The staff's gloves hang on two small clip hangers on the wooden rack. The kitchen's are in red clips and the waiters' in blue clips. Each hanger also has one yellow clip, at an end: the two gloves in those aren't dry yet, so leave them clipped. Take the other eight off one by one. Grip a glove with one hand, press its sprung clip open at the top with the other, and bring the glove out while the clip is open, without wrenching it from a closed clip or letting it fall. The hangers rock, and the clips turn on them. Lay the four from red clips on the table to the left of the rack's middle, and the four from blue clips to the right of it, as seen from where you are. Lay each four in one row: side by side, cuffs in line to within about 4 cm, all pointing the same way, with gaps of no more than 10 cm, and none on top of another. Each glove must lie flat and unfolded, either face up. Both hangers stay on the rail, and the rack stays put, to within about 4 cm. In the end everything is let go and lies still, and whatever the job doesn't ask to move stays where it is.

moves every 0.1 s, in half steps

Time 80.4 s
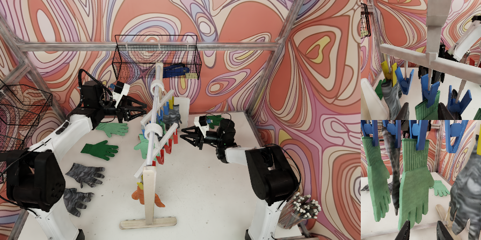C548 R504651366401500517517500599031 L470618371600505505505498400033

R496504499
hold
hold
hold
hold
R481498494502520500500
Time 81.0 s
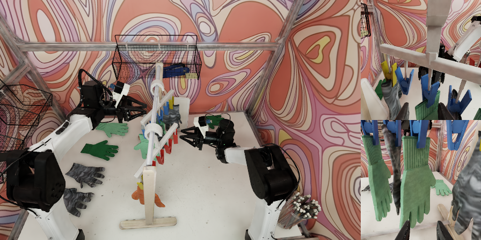C548 R503651366401500516516502599031 L470618371600505505505498400033

R462496486502542500500
R452500474500544500500
R459482473504542501500
R488470498510534502500
R508474512508526502500
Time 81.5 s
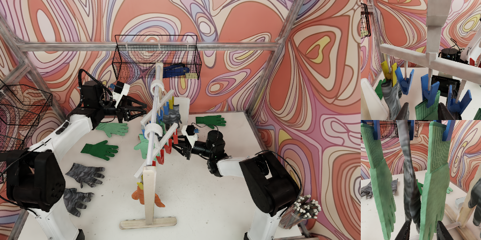C548 R493654359405502530530503595031 L470618371600505505505498400033

R517480518506520501500
R516484512506514501500
R515482507506510501500
R513482505506510501500
R510484502504506501500
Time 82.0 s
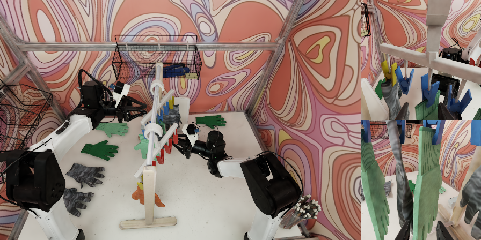C548 R494653360407502536536502593031 L470618371600505505505498400033

R506488499
R504496501
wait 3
R485504505 L504500499
R469506510 L508502500
R457506511498486500500 L513502499502502500500
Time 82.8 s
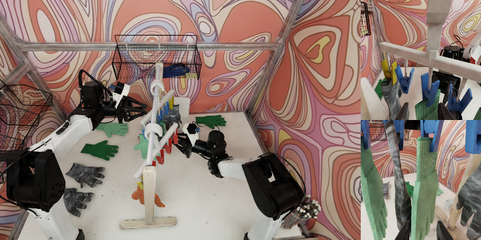C548 R493651361407500537537501593031 L470619371600505505505498400033

R446510513496472499500 L515500497502504500500
R455516519494460499500 L516500499
R465520519495454497500 L519502498500506500500
R479520514495464497500 L523504499500506500500
R490520510495480497500 L523504499500506500500
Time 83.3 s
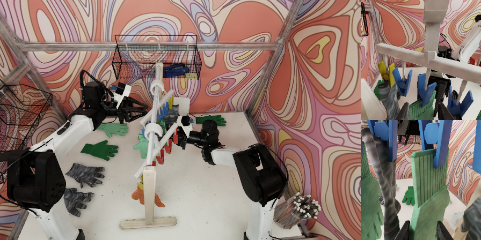C548 R487649367402499522522499598031 L471619370600505504504498400033

R494522499493488496488 L522506501500506500500
R492522498493492496488 L522508501500506500500
R494522501495494497474 L526510501498508500500
R494520501495494497481 L530510502498510500500
R494518501495494497492 L536512503498512500500
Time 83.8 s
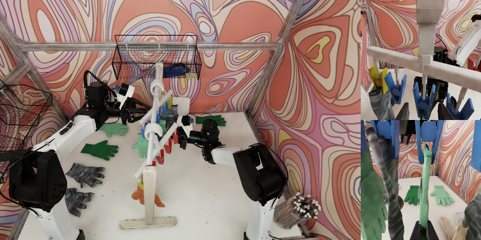C548 R487649366402499520520500598008 L474619369600505501501499400033

R494518501495494497493 L540512504498514500500
R494518501496496499493 L542510503498516500500
R496518501 L543510501496516499500
R498518500 L535508501496514499500
R498516498494498499493 L529508500496512499500
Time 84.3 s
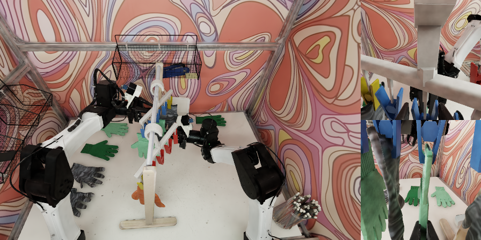C548 R486650367402499518518498598008 L480619369600505495495500400033

R498516498493498496493 L520508502496510499500
R498516498493500496493 L514510503498508500500
R500516500493500496493 L512510502496506499500
R500514500492500498493 L512510502496506499500
R500512500 L512510502496506499500
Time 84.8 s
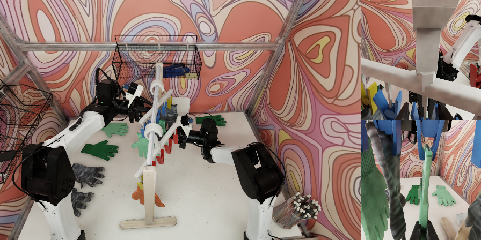C548 R486651367401499517517500599008 L481619369600505493493500400033

R500510498 L512512502496506499500
R500504498 L510510502
L505504503
hold
L500496502
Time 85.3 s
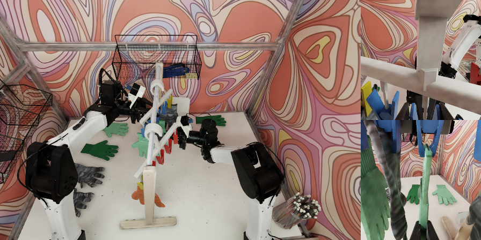C548 R486651367401500517517501599008 L483621369599504490490498400033

hold
hold
hold
hold
hold
hold
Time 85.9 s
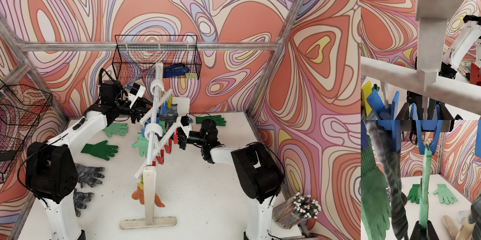C548 R486652366401500517517502598008 L483621369599504490490498400033

L498500502502498500477
L500500502502498500477
R500496500 L500500502502498500487
R499476504512500502493 L500504502498498502491
R499468504515500505493 L498504502498498502491
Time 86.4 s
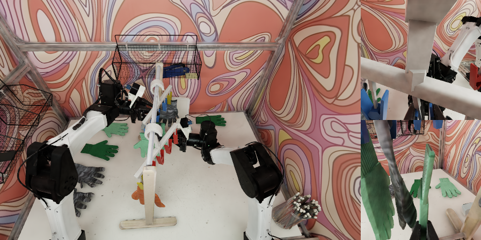C548 R486656366402504517517508598008 L483620369599504490490499401019

R499468504515500505493 L498504502498498502491
R502484500517500506493
R509506498517498506493
R534528493514500501493
R562552486508502493493
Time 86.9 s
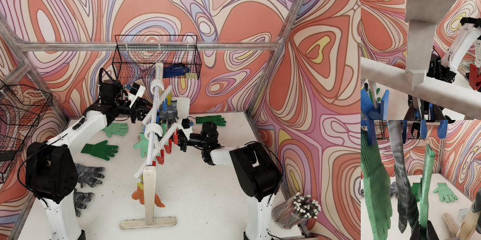C548 R489656366402500517517501598008 L483620369599504490490499401019

R610556480506514481493
R642544476512524474493
R665520475521540459493 L500502500498498500519
R670502480529550447493 L498500502500498500519
R666500506532560435493 L481496502500494500514
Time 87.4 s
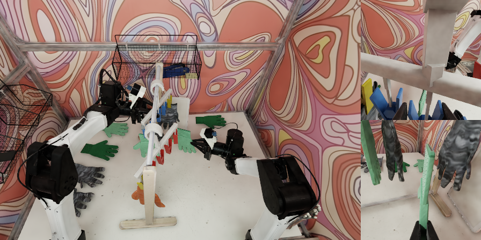C548 R519661363411516542540487591008 L483622370600505492492497400037

R667510531529568428493 L467482501504492499500
R664526565519570426493 L445478499504486499500
R664536583514572425493 L427470497507480497500
R657538600505568426493 L430462483509482498494
R653528610503564425493 L442458474513486497494
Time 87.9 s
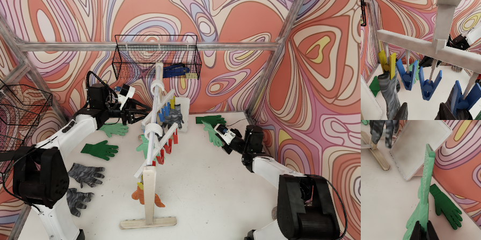C548 R548661377448537577561453564008 L472623371600506504505493400034

R639538607496556432493 L461460463515492497500
R627550594488550438493 L470468459513496497500
R597556565489536447493 L474472458513498499500
R568554545489524453493 L474474458511498498500
R519554516491510455493 L474474458511498498500
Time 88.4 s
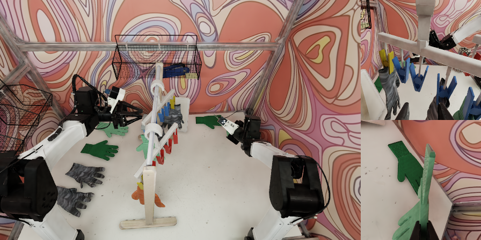C548 R565668393481551584557436552008 L466620366599506510510494401033

R479550504493498456493 L476478458511498498500
R446550493493488454493 L483478466511500498500
R430556483494484452493 L487480473511500498500
R436566472492486449493 L494480480511502498500
R444574464493486447493 L495482485511502498500
